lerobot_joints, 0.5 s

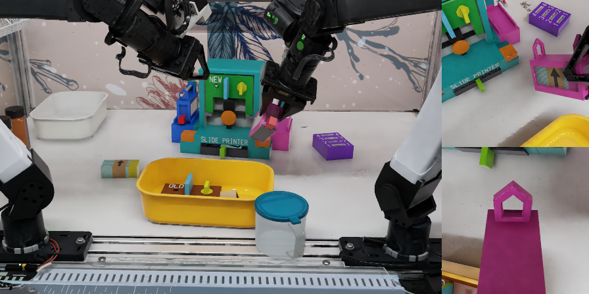R joints 41 71 59 -46 1 46, 237 -102 161, 39 33 -86, -1 -93 -36, 34. L joints -67 60 57 -34 -23 -13, 188 40 253, 66 -51 -56, -64 -77 -6, 36. Camera -704 -27 467, 93 2 -37, 3 -100 0
{"right_j1.pos": 41.2, "right_j2.pos": 71.3, "right_j3.pos": 58.7, "right_j4.pos": -46.4, "right_j5.pos": 0.9, "right_j6.pos": 45.5, "right_grip.pos": 36, "left_j1.pos": -67.1, "left_j2.pos": 60.1, "left_j3.pos": 57.2, "left_j4.pos": -34.2, "left_j5.pos": -23.5, "left_j6.pos": -12.9, "left_grip.pos": 38}

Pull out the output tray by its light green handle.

{"right_j1.pos": 54.2, "right_j2.pos": 77.0, "right_j3.pos": 51.2, "right_j4.pos": -25.3, "right_j5.pos": 45.0, "right_j6.pos": 48.4, "right_grip.pos": 24, "left_j1.pos": -62.3, "left_j2.pos": 56.6, "left_j3.pos": 56.1, "left_j4.pos": -38.8, "left_j5.pos": -29.0, "left_j6.pos": -20.4, "left_grip.pos": 38}
